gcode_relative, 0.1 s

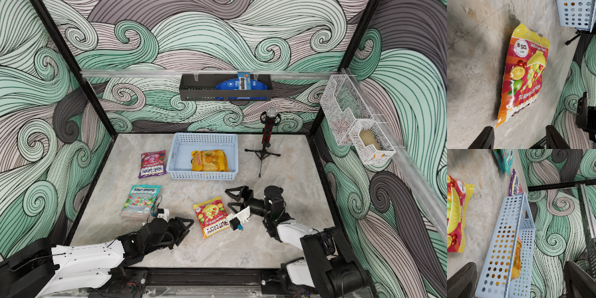R 263 -93 151, 40 89 -22, 24 13 96, 76. L 179 67 74, 54 -63 -55, 37 -41 83, 45. Camera -118 -74 912, 64 1 -77, 1 -100 0

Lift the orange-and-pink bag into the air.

T1 G91 G1 X-0.1 Y-0.2 Z-0.4 A-0.3 B-0.7 C0.3 S76.0
T2 G91 G1 X-0.6 Y-0.6 Z-2.1 A0.2 B0.0 C0.1 S45.9
